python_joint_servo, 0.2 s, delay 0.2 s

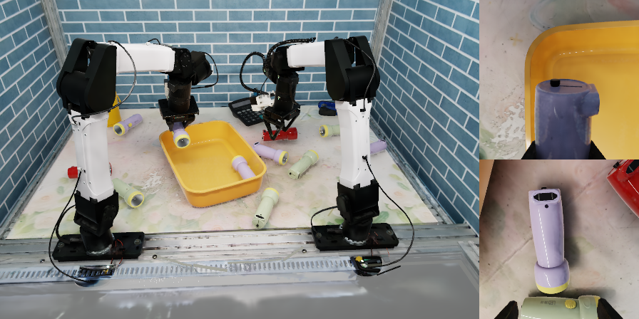R joints 20 110 91 -66 -2 -27, 354 -166 106, 6 6 -100, 74 -68 0, 61. L joints -35 100 84 -62 -20 -52, 333 140 146, 36 16 -92, 33 -94 -4, 36. Camera -596 13 664, 82 -5 -57, -6 -100 1
right.servo_j([0.357, 1.917, 1.589, -1.156, -0.027, -0.471])
right.gripper.move(0.061)
left.servo_j([-0.606, 1.743, 1.469, -1.077, -0.342, -0.900])
left.gripper.move(0.036)

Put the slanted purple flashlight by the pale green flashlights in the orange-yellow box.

right.servo_j([0.359, 1.906, 1.582, -1.138, -0.056, -0.479])
right.gripper.move(0.062)
left.servo_j([-0.754, 1.762, 1.512, -1.085, -0.420, -1.046])
left.gripper.move(0.000)
